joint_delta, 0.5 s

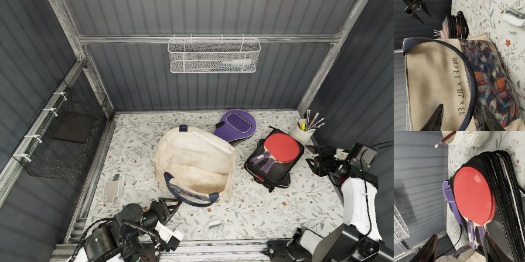R joints -35 64 50 -32 -40 57, 304 -390 213, 80 21 -56, -54 -13 -83, 55. L joints -54 8 21 -34 1 96, 121 134 188, 53 -77 -35, -13 33 -93, 45. Camera -118 63 893, 63 -1 -78, -2 -100 -1

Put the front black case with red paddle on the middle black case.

done
